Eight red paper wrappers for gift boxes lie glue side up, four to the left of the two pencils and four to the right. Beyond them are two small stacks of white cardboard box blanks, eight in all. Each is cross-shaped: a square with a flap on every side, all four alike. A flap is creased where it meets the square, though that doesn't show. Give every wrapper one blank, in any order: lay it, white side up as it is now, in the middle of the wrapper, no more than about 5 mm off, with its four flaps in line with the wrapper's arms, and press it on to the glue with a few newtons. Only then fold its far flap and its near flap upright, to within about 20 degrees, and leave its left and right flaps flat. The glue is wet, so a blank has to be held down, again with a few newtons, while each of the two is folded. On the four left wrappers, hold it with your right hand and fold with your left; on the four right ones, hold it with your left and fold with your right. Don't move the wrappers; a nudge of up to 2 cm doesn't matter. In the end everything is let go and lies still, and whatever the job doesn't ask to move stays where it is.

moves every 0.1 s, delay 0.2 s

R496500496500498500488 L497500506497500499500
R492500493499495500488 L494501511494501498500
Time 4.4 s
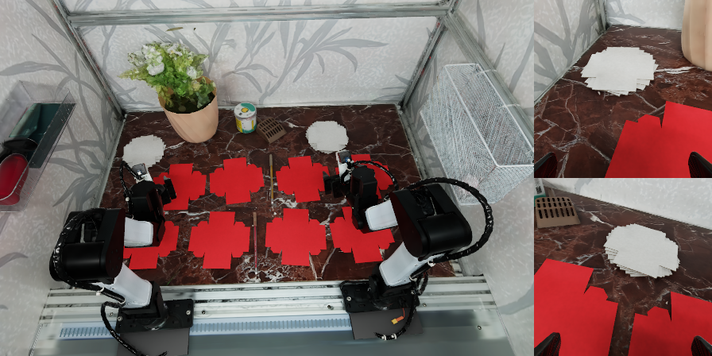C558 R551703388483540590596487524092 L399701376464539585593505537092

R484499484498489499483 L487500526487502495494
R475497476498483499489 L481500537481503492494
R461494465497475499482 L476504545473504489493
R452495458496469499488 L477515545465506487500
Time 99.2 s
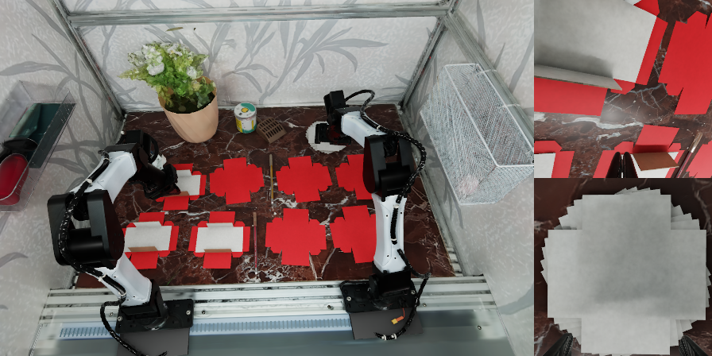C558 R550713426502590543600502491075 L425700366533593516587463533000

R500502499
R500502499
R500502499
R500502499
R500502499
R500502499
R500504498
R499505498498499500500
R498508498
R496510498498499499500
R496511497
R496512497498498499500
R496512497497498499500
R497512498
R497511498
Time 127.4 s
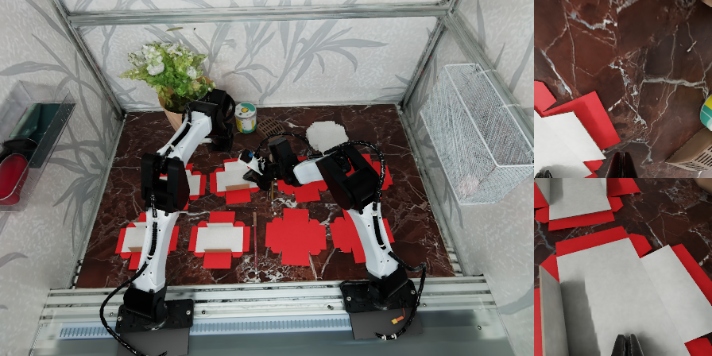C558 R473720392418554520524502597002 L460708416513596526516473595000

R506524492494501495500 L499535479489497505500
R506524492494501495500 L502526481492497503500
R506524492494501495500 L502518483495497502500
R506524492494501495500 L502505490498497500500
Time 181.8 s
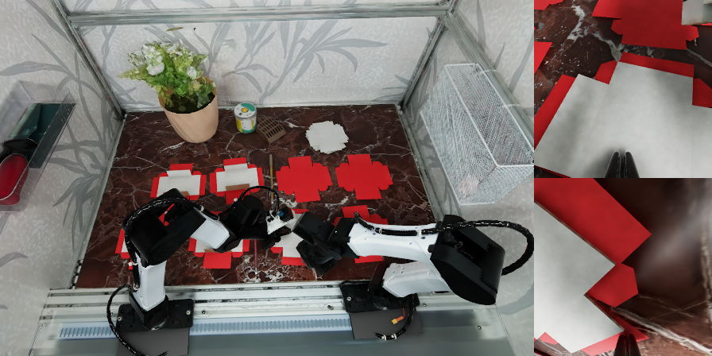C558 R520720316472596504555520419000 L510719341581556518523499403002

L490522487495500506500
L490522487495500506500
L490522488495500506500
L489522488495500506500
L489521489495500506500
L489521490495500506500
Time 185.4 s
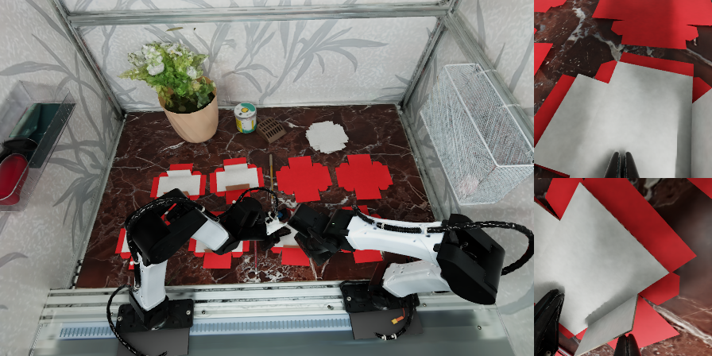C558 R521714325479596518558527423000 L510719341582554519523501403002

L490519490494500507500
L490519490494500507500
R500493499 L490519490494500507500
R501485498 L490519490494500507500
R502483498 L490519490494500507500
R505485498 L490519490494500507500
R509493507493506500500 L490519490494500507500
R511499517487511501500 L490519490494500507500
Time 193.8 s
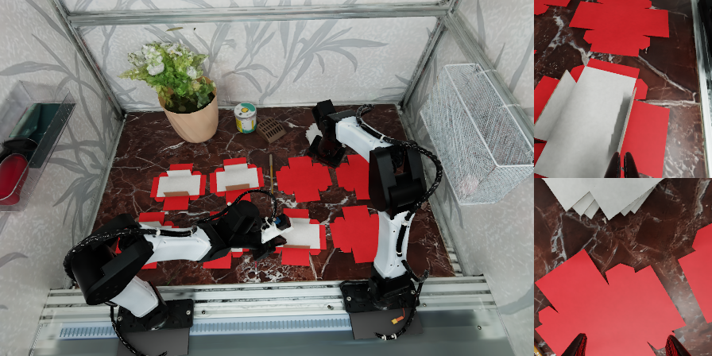C558 R540706399496597523590513459059 L506705327578561514521496402002

R524514565516463487505 L509470506506500491500
R518514552514469489500 L509472506506500492500
R512514544512474492500 L508479505505500493500
R506513530508482495500 L507486504503500495500
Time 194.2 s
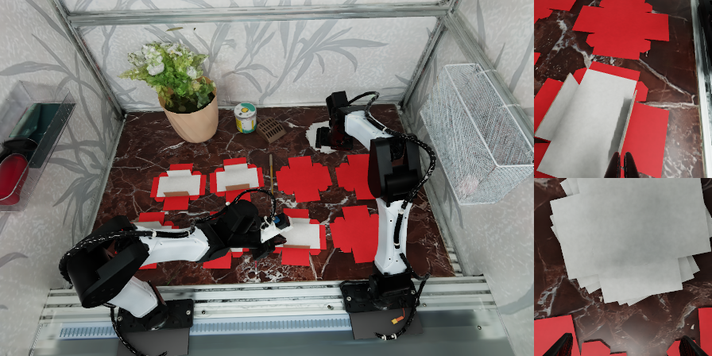C558 R549710418497594535600506494075 L506703327579559516522497402002

R501511522506488497500 L505491504502500497500
R500509516504493498500 L504494503
R500508513504495499500 L503496502
R500508512503497500500 L502498501
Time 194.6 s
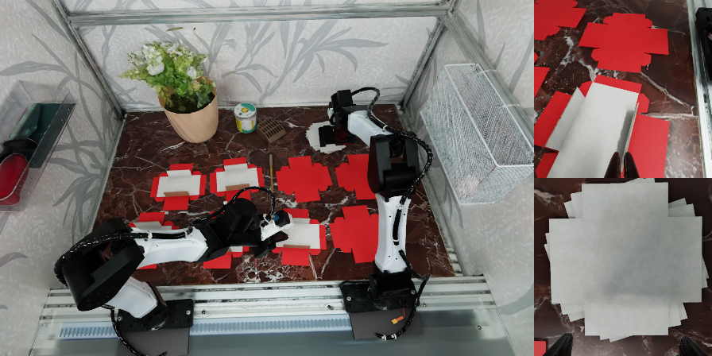C558 R552712424495592540599501510075 L507699328581556518522499402002

R500509511503497500500
R500509510502498500500
R500510509
R501508508
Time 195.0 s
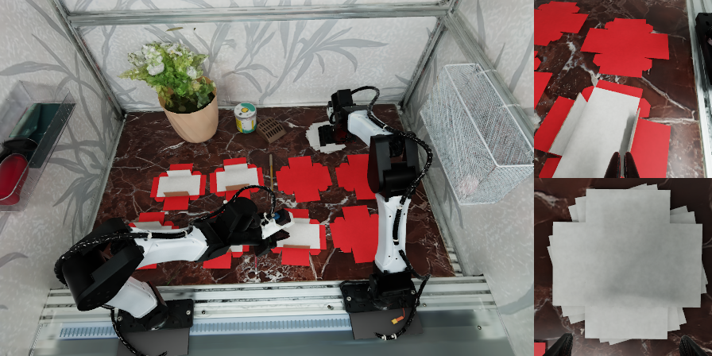C558 R552712425495591541599500512075 L508698329582555518522500402002

R501504505
R501499504
R500497503
R500498502 L500502499
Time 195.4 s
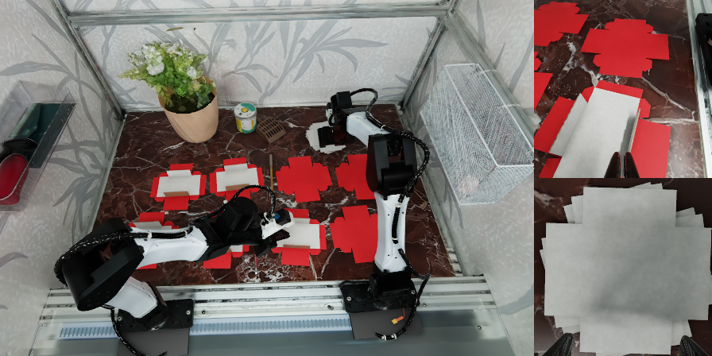C558 R552715426495591541599500514075 L508698329582554518522500402002

hold
hold
hold
hold
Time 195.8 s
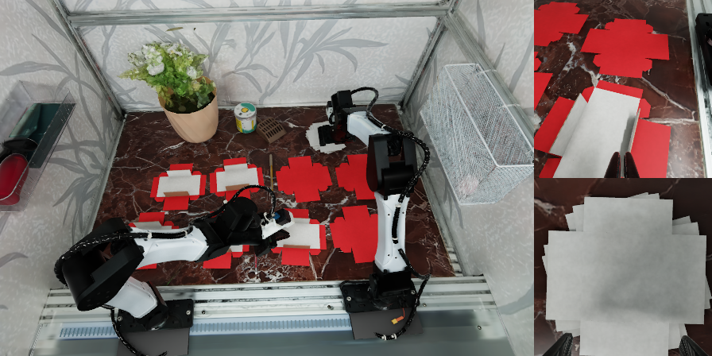C558 R552714427494590543599500514075 L508698329582555518522500402002

R500501498
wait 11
R500503499499500500512
R500506498499500500512
R500511498498500500507
R500516497497500500500
R500520496496500500500
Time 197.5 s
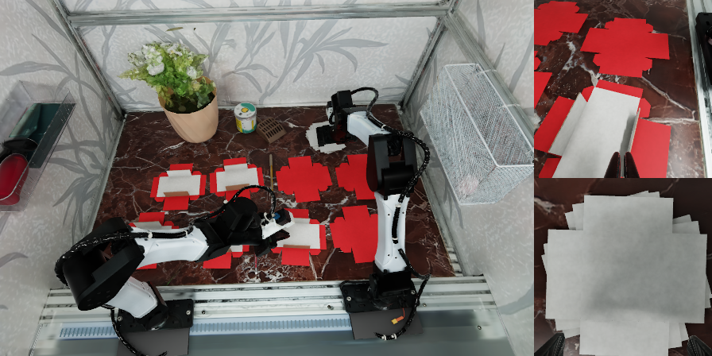C558 R552714427494590542599500514086 L508698329582555518522499402002

R500521496496500500500
R500517496497500500500
R500513497
R500510498
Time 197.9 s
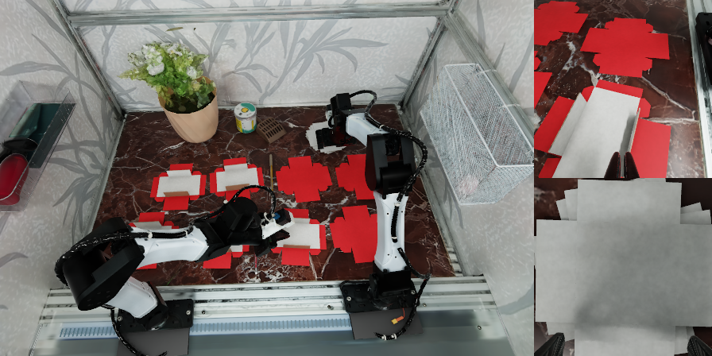C558 R552718426495592540599500514087 L508698329582555518522499402002

R500509499498500500500
R500508500
R500507500
R500504501
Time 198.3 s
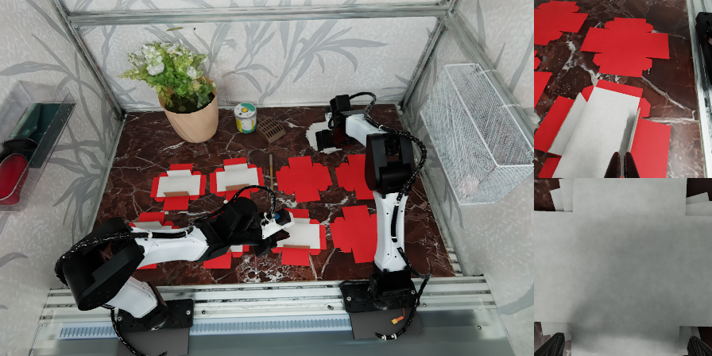C558 R552720426495592538599500514087 L508698329582555518522499402002

R500502501
R500501501
R500501502
R500501502
R500501501
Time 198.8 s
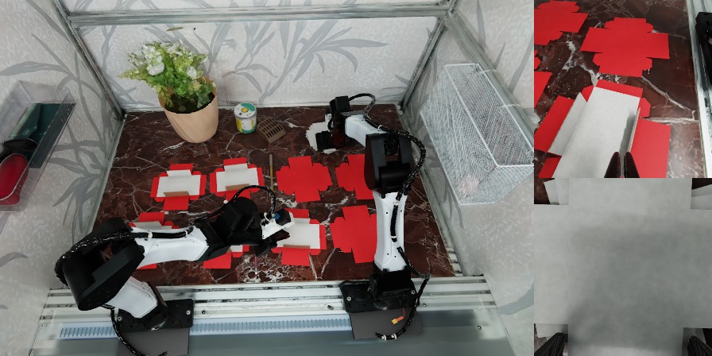C558 R552721425495593537599500514087 L508698329582555518522499402002

hold
hold
R500501500500500500488
R500501500500500500488
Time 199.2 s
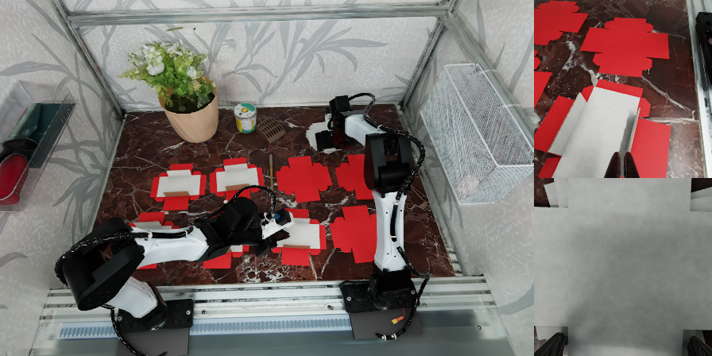C558 R552721426495593537599500514087 L508698329582555518522499402002

R499501499500500500493
R498501499
R498502499
R499501499
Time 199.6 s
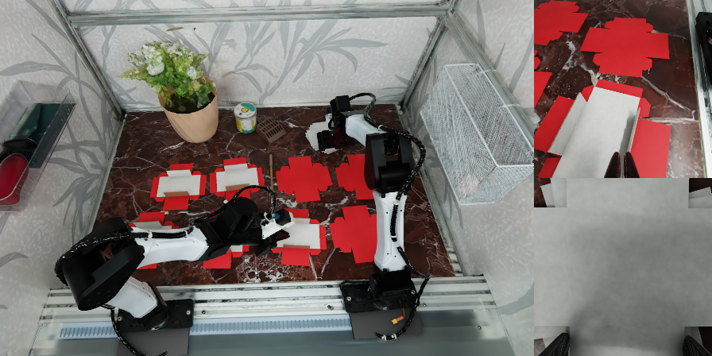C558 R552721426495593538599500513079 L508698329582555518522499402002

R499501499500500500506
hold
R500495499
R500489499
R500477499
R500464499501500500500
R501452497
R501442495504500500500
R503441481504500501500
R504442470505500501500
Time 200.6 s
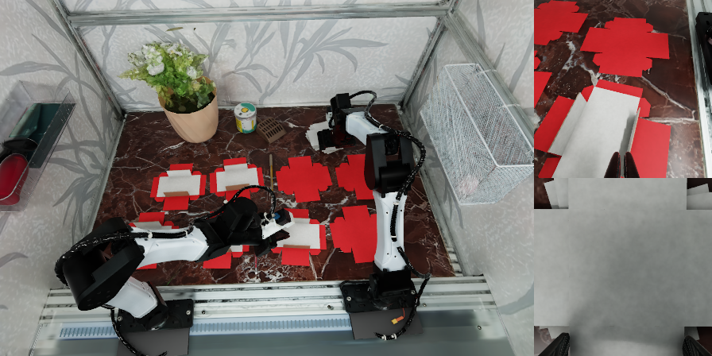C558 R553718424495594534599500513079 L508698329582555518522499402002

R507455452504501500500
R509470440503501500500
R511481430503502500500
R512483428504502500500
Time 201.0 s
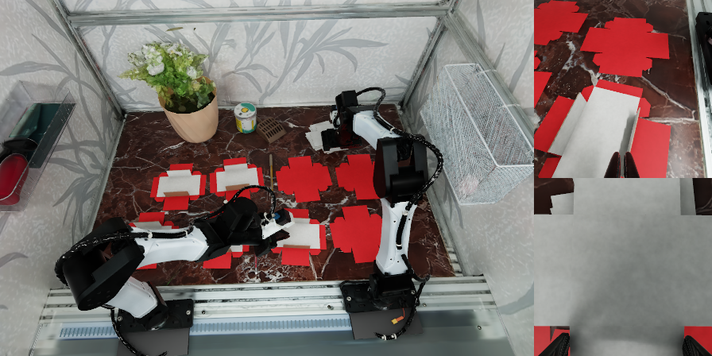C558 R554708413495594534599500513079 L508698329582555518522499402002

R512481426506502500500
R513480425507503500500
R514483423507503500500
R515487421506503500500
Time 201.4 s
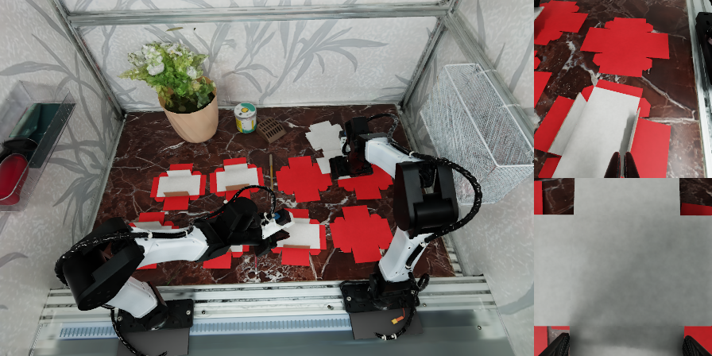C558 R558709384496595529599500513079 L508698329582555518522499402002

R515490423505503499500
R515493422503504499500
R514496427500503499500
R514499429498503499500
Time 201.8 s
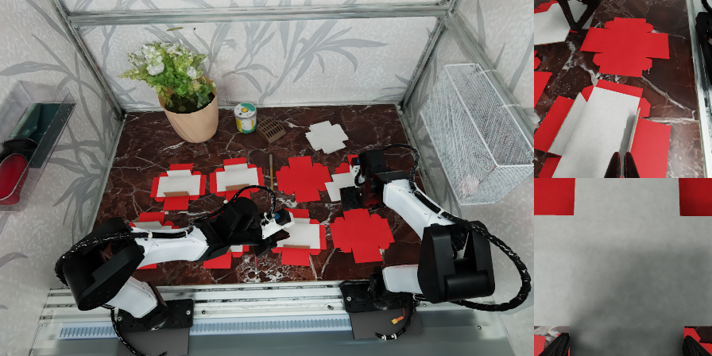C558 R562706357495594534599500512079 L508698329582555518522499402002

R513505440497503498500
R511510446496502498500
R508516462495501498500
R506518475496501498500
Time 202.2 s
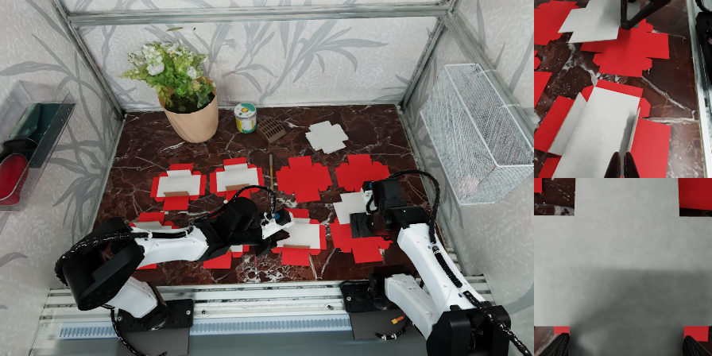C558 R565705338496593537600501509079 L508698329582555518522499402002

R504516487497500498500
R503511495
R502503500
R502499503504500499500
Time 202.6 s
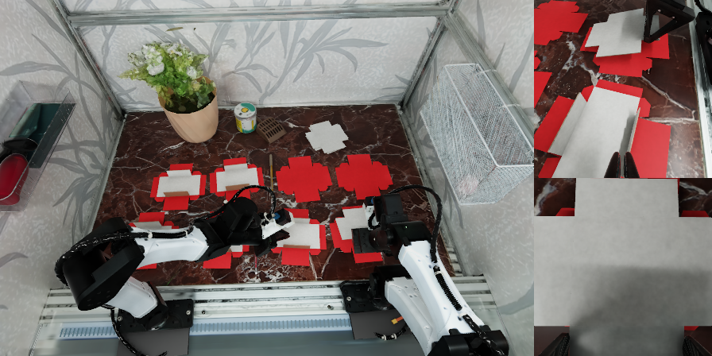C558 R567712329497595531600501508079 L508698329582555518522499402002

R502497504504500499500
R502496504504500499500
R502497503504500499500
R502497503504500499500
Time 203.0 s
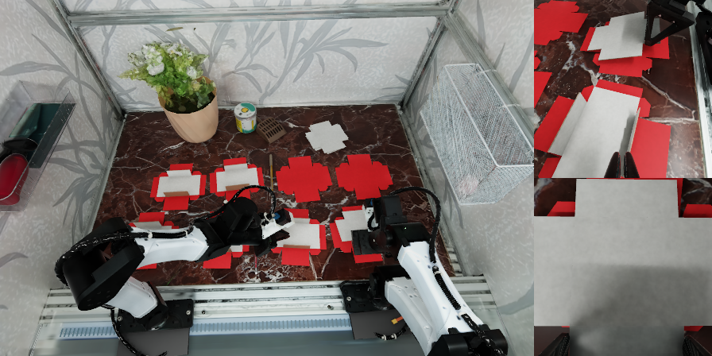C558 R567713329497595531600501508079 L508698329582555518522499402002

R502497502503500499500
R502498501
R502499501
hold
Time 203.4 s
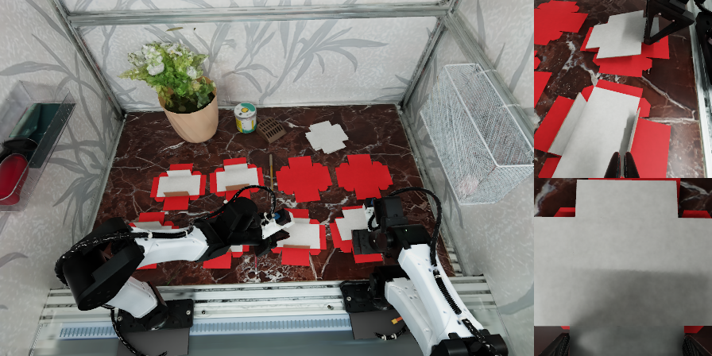C558 R567712329497594534600500508079 L508698329582555518522499402002

hold
hold
hold
R501502499502502499500
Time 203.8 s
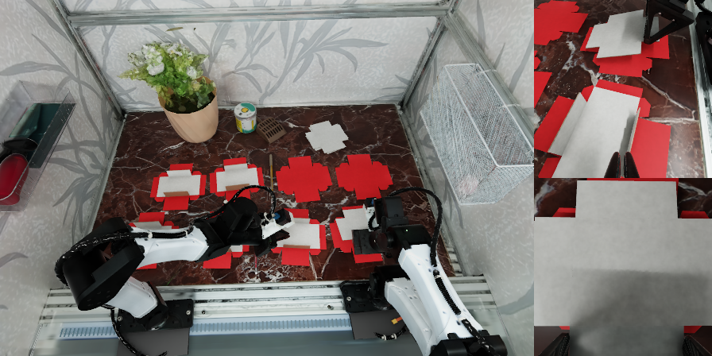C558 R567712329497594534600500509079 L508698329582555518522499402002

R502505498504503499500
R502509496503503499500
R501512494
R500512496
R500511498
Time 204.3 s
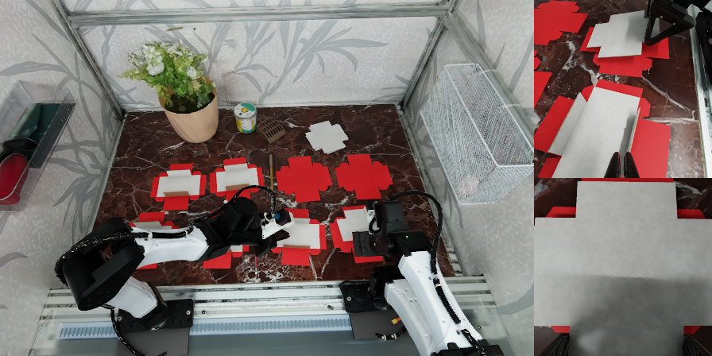C558 R568714329499593537600499507079 L508698329582555518522499402002

R500507500497502500500
R500504501494502500500
R500504501490502499500
R499502502489502499500
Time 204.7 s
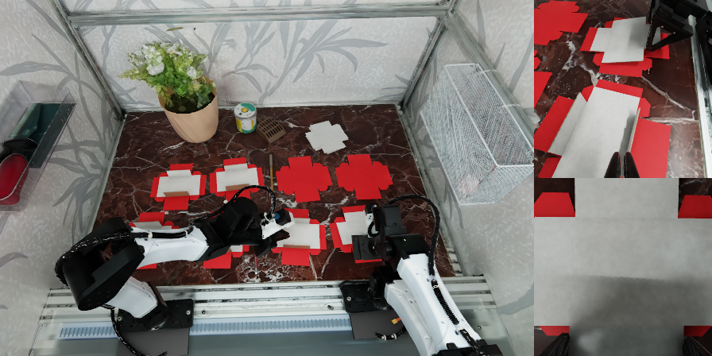C558 R568717328499594535600498507079 L508698329582555518522499402002

R499499504492502500500
R499499505496501500500
R499500504
R499501504
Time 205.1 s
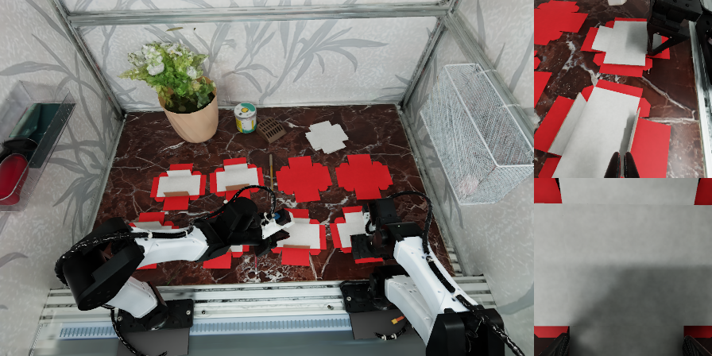C558 R568719326501597522600498507079 L508698329582555518522499402002

R499500504
R499500502
hold
hold
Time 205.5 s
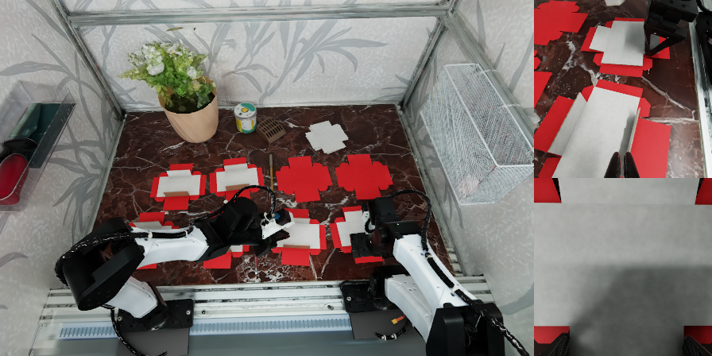C558 R568720328501597523600498507079 L508698329582555518522499402002

hold
R499501499499501500514
R500501499499501500513
R500501499499501500509
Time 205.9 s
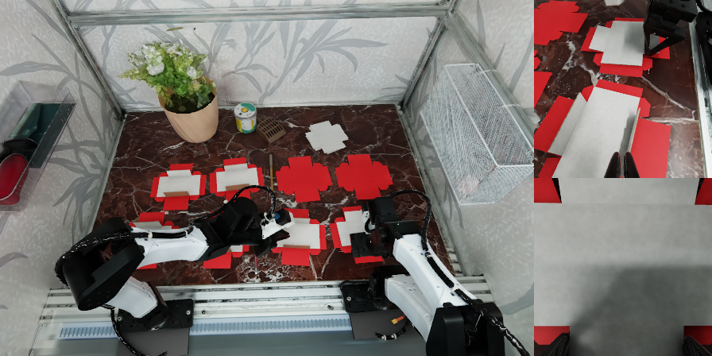C558 R568720328500597523600498507081 L508698329582555518522499402002

hold
hold
hold
hold
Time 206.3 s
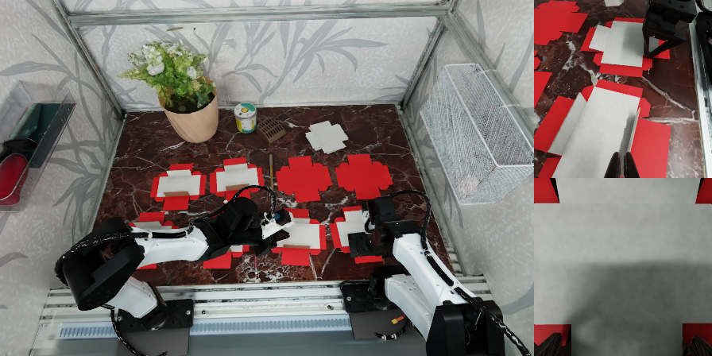C558 R568720328501597523600498506090 L508698329582555518522499402002

hold
R500491499 L507501502
R500482498 L514503503
R500473499 L531506507
R500469498 L546507510
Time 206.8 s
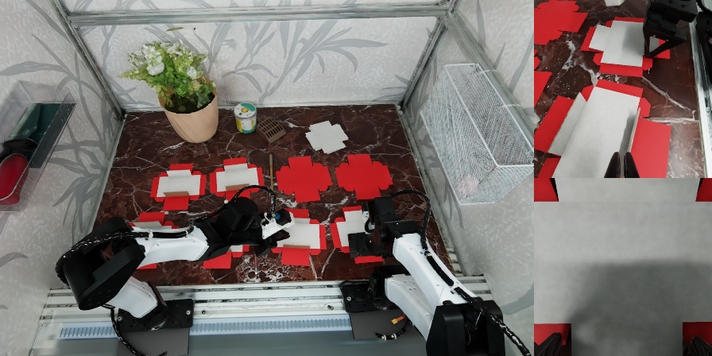C558 R568719327501598522600498506090 L508699329581555518522499402002

R501477495498502501500 L562508516502498498500
R502486492497503501500 L570508520503497497500
R504496487493511504480 L574508522503497497500
R505500486492519507480 L575509523503496497500
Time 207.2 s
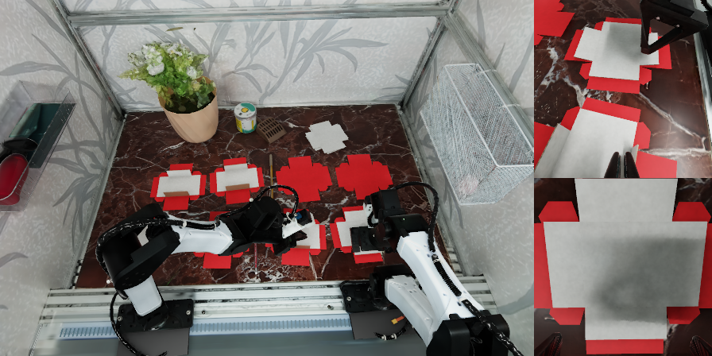C558 R568711329500597525600498506090 L524704331581557514519498402002

R507501485491529511466 L570509522502496498500
R506502484490534514476 L564512519501496499500
R505502482489538516464 L550515515500496501500
R504502482489539518476 L540518512499496503500
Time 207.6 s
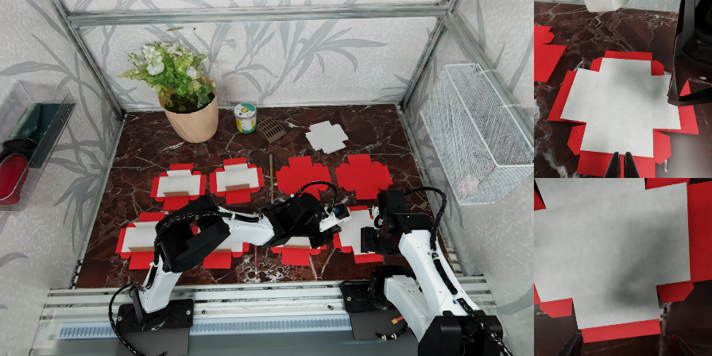C558 R571712325501599517599502485055 L549707337583553516518500402002

R502503483490537517468 L524523508499496504500
R501504485491534516480 L513526505499497504500
R497509489494525513485 L503528503499497503500
R496514491495518511500 L500528502499497503500
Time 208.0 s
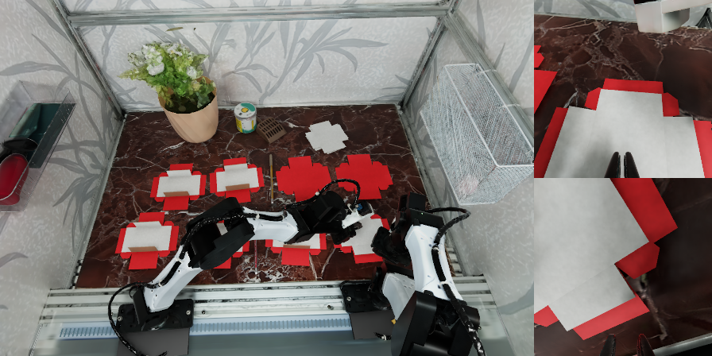C558 R575714319492599507583510445009 L563710341584552516519500402002

R493518496497510508500 L496526501499497503500
R493518502499505506500 L493524500499497504500
R495512507501502504500 L487526498499498505500
R496507508502502503500 L481534496498498508500
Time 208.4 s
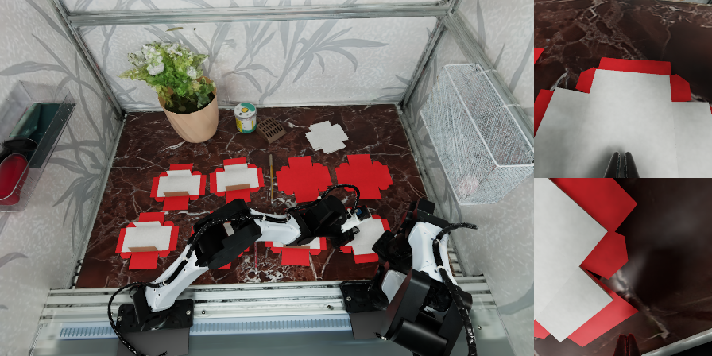C558 R575718316485599502570512429000 L563718341581556516520499402002

R496503505502501502500 L482534496497498508500
R495502502 L482534496497498509500
R495501499 L482534495497498510500
R495501498500500503500 L482533495497498510500
